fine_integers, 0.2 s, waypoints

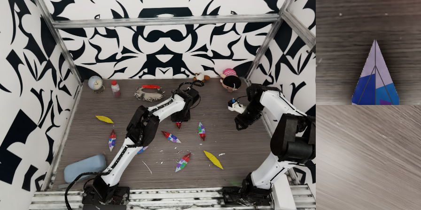R 310 -345 99, -2 1 -100, 56 -83 -2, 57. L 386 -33 26, 18 2 -98, 3 -100 -2, 32. Camera -148 70 882, 60 1 -80, 1 -100 -1
31023,-34512,9893,-29918,-9192,209,5652,38614,-3327,2635,-31056,-369,-2844,3216

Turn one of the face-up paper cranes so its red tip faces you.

31099,-34274,9897,-26520,-16811,174,5684,38760,-3417,1535,-31085,-426,-2897,2654
